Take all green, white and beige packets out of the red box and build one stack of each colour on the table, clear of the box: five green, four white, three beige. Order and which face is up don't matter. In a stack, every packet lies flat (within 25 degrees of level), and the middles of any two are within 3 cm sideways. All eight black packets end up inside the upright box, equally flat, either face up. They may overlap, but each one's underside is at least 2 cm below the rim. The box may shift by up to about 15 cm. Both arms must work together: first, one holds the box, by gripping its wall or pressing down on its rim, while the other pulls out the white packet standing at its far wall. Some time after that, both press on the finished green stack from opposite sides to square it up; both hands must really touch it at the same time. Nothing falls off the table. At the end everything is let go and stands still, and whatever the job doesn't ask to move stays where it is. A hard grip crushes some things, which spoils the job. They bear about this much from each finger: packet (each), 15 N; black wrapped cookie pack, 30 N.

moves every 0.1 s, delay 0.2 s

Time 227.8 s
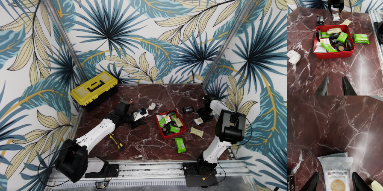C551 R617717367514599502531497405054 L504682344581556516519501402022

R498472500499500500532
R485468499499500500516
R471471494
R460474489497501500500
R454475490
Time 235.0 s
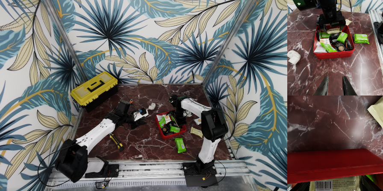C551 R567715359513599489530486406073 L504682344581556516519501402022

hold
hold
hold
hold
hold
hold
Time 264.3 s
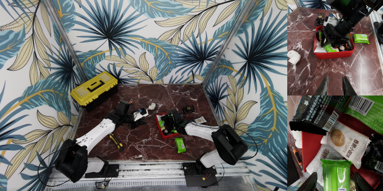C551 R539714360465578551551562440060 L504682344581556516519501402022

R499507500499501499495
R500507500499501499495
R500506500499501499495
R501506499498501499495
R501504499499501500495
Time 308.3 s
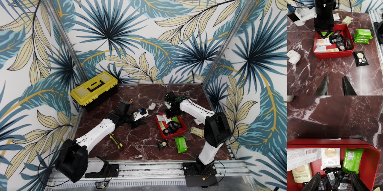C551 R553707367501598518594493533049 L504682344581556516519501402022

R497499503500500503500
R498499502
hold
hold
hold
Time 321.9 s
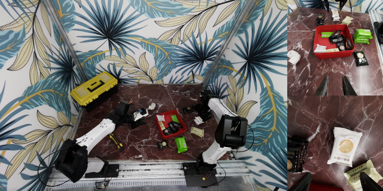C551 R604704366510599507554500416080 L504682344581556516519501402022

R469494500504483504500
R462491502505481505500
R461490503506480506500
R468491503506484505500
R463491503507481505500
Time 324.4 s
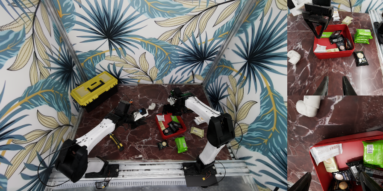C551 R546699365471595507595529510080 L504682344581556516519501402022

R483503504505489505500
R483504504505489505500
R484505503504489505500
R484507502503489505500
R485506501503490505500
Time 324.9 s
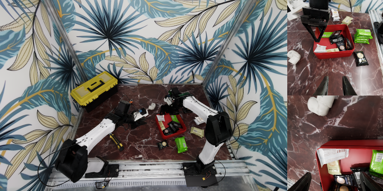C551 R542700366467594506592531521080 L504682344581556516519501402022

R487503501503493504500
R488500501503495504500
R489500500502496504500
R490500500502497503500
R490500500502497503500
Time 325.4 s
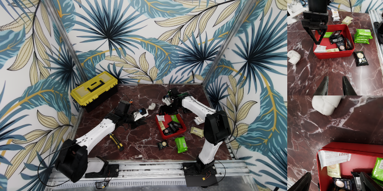C551 R540701367464593505590533528080 L504682344581556516519501402022

R492501499501498502500
R495501499
R498501500
hold
hold
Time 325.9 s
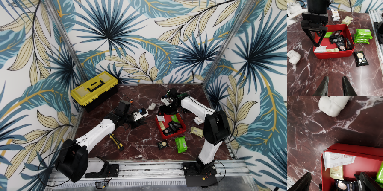C551 R538701366462592505589535531080 L504682344581556516519501402022

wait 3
R501503499
R500506499500501500500
R500508500
R499508501
R499507502501502500500
R499506502
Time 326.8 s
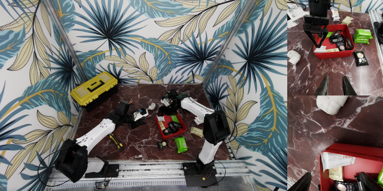C551 R538703366462592505589535531080 L504682344581556516519501402022

R499507502501503500500
R499507503501503500500
R499507503501503500500
R499507503501503500500
R500507503501503500500
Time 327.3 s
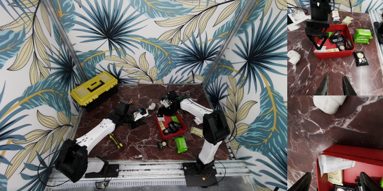C551 R538707366462592505589535530080 L504682344581556516519501402022

R500507503501503500500
R500508503500503499500
R500508503
R500507503
R501508502
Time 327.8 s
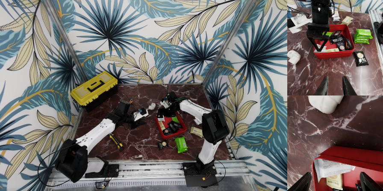C551 R537709366461592506589536529080 L504682344581556516519501402022

R501508502
R501508502
R501508502
R502511502
R503512501
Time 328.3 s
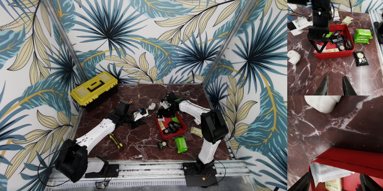C551 R537712366461592506589536529080 L504682344581556516519501402022

R504511502501502497500
R505508504503502495500
R505506504503502495500
R508506505503502492500
R510505505503502490500
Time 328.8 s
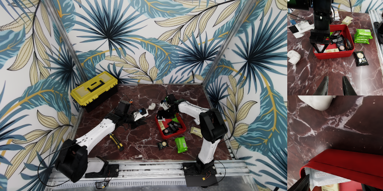C551 R537715366462592506589535529080 L504682344581556516519501402022

R511504506503502490500
R512503506504502489500
R513502506504502487500
R513502506504502488500
R513502506504502487500
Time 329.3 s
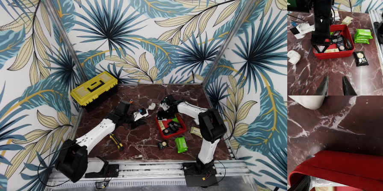C551 R539717366468594508591528529080 L504682344581556516519501402022

R514501507504502487500
R514500507504502487500
R514500507504502487500
R516500507504502486500
R515500507504502486500
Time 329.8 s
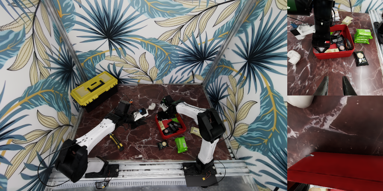C551 R541719367480597513594515531080 L504682344581556516519501402022

R515498507504502487500
R515496506503502487500
R511493505503502490500
R507493504502502492500
R505497503502501494500
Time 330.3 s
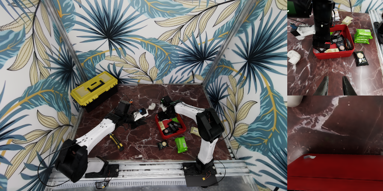C551 R544720368490598516595504531080 L504682344581556516519501402022

R504500503501502495500
R504501503501502496500
R504503503501502496500
R505505504502502496500
R506505503501502496500
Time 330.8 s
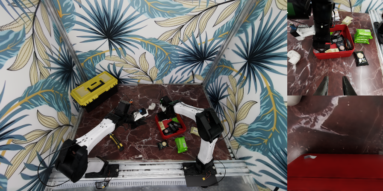C551 R544720368493598517595501532080 L504682344581556516519501402022

R506505503501502496500
R507503503501502496500
R507501503502502497500
R507500503502502497495
R507500503502502497495
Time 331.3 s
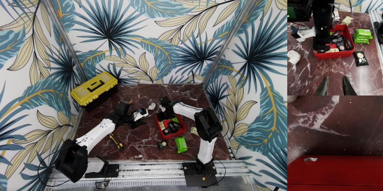C551 R543721368494599516595501532080 L504682344581556516519501402022

R506499503502502497495
R505499502501502498495
R504499502501502498495
R503499501
R503499501
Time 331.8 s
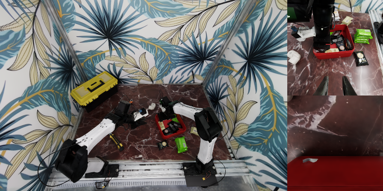C551 R544722368495598517595499531073 L504682344581556516519501402022

R502499501
R502499501500500499508
hold
hold
hold
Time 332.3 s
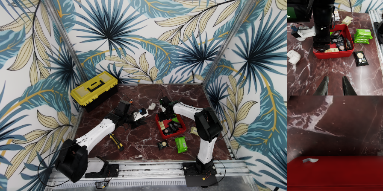C551 R545722369497598518595498530073 L504682344581556516519501402022

hold
hold
R498499500
R498499500
R498499500
hold
hold
R498499500
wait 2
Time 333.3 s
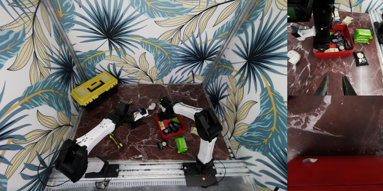C551 R545721369498598518595497530073 L504682344581556516519501402022

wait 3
R503493498
R507485495
R507465495
R507446495
R512433497
R519432495
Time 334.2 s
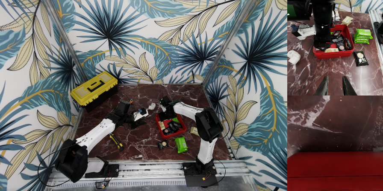C551 R546718368498599517595496531073 L504682344581556516519501402022

R533456490
R544478487
R548495484497499499500
R548501484497498499500
R544500486498497500500
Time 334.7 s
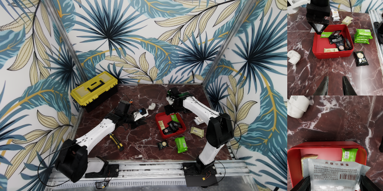C551 R556699370497598520596497529073 L504682344581556516519501402022

R541497489500496501500
R541496490501496501500
R542497490501496501500
R541497491501495501500
R540498491500495501500
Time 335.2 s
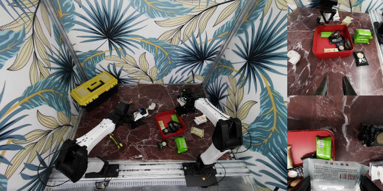C551 R576699367498598518596497527073 L504682344581556516519501402022

R539498490500495501500
R538499489500495502500
R539498488500495502500
R539498488500495502500
R537498489500495502500
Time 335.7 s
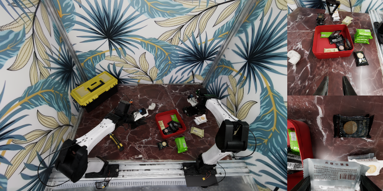C551 R593699367499598518596496527073 L504682344581556516519501402022

R533501491501494502500
R527504493501494502500
R522507496501495502500
R517509498501495502500
R512508499500496502500
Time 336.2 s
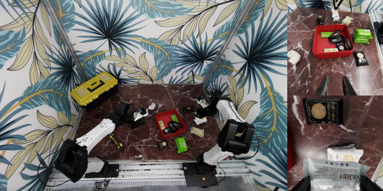C551 R611699364498598518596497529073 L504682344581556516519501402022

R505510501501497502500
R500511502501498502500
R498512502
R497515499
R497516498
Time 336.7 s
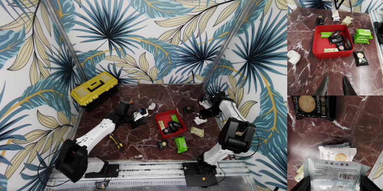C551 R616701363498598517595497531073 L504682344581556516519501402022

R497516498
R497515499
R497512498
R497509498
R497507498
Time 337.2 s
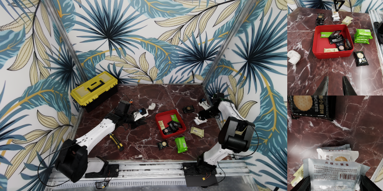C551 R616705364497598517595497532073 L504682344581556516519501402022

R497507497
R497507497
R497506497
R498503499
hold
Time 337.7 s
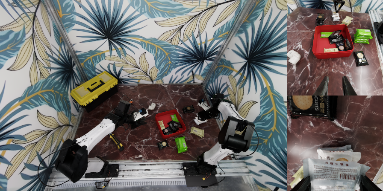C551 R615706363497598517595498532073 L504682344581556516519501402022

hold
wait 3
R501503499
R501505498
R501507498
R501507499
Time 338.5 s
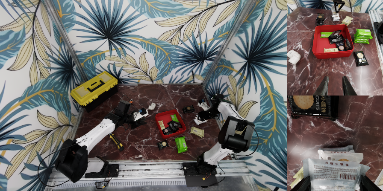C551 R615707363495598517595499532073 L504682344581556516519501402022

R501507500
R501507500
R501504500
R501502501
R501500502501499499514
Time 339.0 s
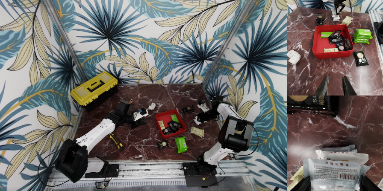C551 R615710362495599517595499531073 L504682344581556516519501402022

R500500501501499499513
R500500501500499499508
hold
hold
hold
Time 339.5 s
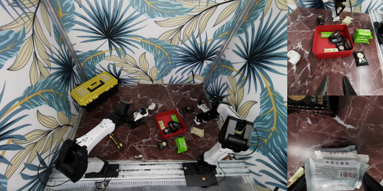C551 R615711362495598517595499532085 L504682344581556516519501402022

R500485501500501499500
R500472501500502499500
R494466501499510500500
R488464499498518501500
R473474493496524502500
R463482491495527502500
R458488491495529502495
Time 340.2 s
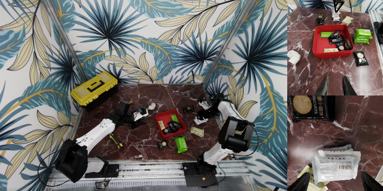C551 R614704364496598517597500524085 L504682344581556516519501402022

R458492490494531502495
R459496489494533502495
R460496489494533502495
R461496489495534501495
R462495490495534501500
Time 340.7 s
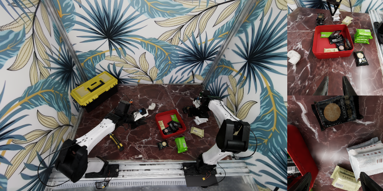C551 R596702363495599512600505499080 L504682344581556516519501402022

R462495490495534501500
R463495491495534501500
R462495493495534501500
R462496496495534500500
R462497497495534500500
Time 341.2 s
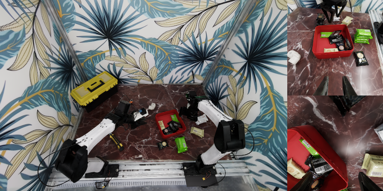C551 R576702359495600505593507463075 L504682344581556516519501402022

R462498496495533500500
R462497496495533500500
R461497496495533500500
R461497496495533500500
R462498495494532501500
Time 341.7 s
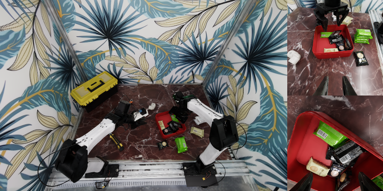C551 R558702358493600501575506434075 L504682344581556516519501402022

R474497496495525500500
R478497496496523500500
R480497495496521500500
R479497495496519500500
R481497495496516500500
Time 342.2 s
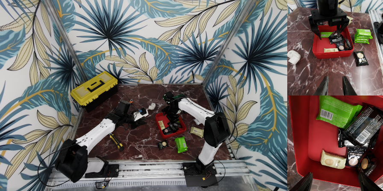C551 R545703358491600499552504415075 L504682344581556516519501402022

R487501496496514499500
R492503496497513499500
R494505496497512499500
R494505497498511499500
R493506497498510499500
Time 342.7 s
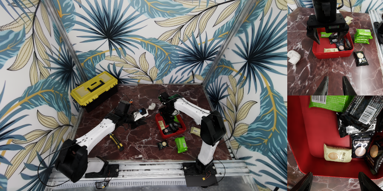C551 R538703357489599497537501407075 L504682344581556516519501402022

R493508497498509499500
R495507497498508499500
R497505498499506499500
R499503497499504499500
R500503496499502498500
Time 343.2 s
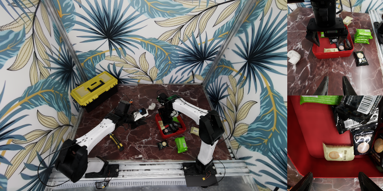C551 R536705357488599496528500404075 L504682344581556516519501402022

R501503495
R501503495
R501503496
R502502498
R503501499
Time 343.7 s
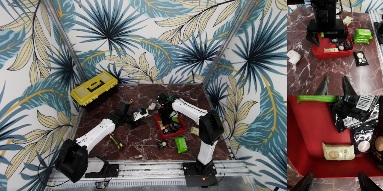C551 R535706357487599496526500403075 L504682344581556516519501402022

R503501499
R503500499
R502500499
R502500499
hold
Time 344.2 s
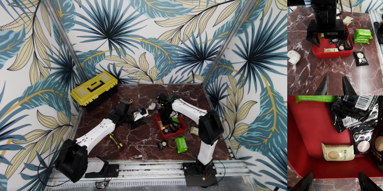C551 R535706357488599496525499403075 L504682344581556516519501402022

hold
hold
hold
hold
R499503501
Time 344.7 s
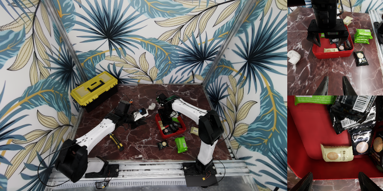C551 R536706356489599496525499403075 L504682344581556516519501402022

R499506501
R499506501
R498508502
R497508504503500501500
R497507504503500501500
R496508505503500501500
R496507506504500502500
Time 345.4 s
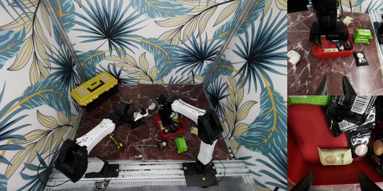C551 R536708356490599494525497403075 L504682344581556516519501402022

R496507506504500502500
R496508505503500502500
R495507507504500502500
R495506507504500502500
R496508506503500501500
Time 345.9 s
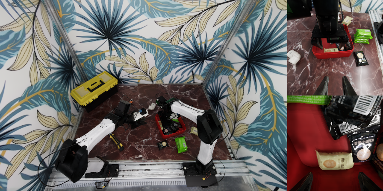C551 R536712355491599495526498403075 L504682344581556516519501402022

R496508506503500501500
R497507505
R497508505
R497508505
R497507505502501502500
